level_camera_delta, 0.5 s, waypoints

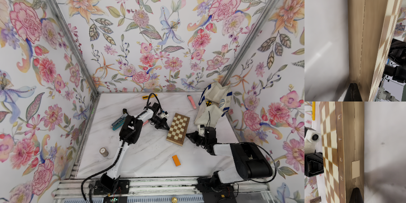R 264 875 402, -59 56 59, 53 81 -24, 0. L 128 885 456, 77 53 -35, 50 -85 -18, 0. Camera 899, 1 77 63, 100 -1 0

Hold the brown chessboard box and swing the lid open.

R514502494500501499501 L488496508501500500500
